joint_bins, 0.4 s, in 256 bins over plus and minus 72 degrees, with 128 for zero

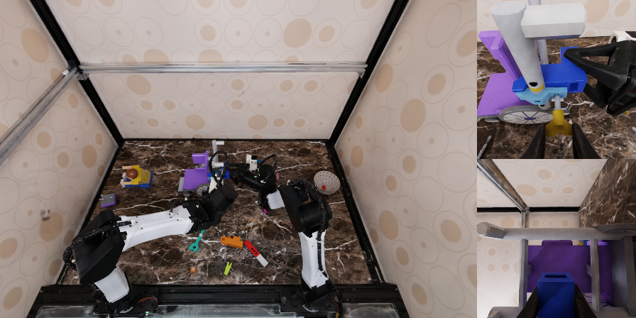R joints 21 121 56 65 -39 90, 449 -20 151, 50 86 0, 0 0 -100, 30. L joints -56 101 65 -8 -43 -32, 348 8 158, 87 -4 -49, -5 -100 -1, 27. Camera -109 -58 888, 64 -1 -77, 0 -100 1

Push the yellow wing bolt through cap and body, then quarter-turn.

128 128 128 128 128 128 64 130 128 128 129 129 129 58
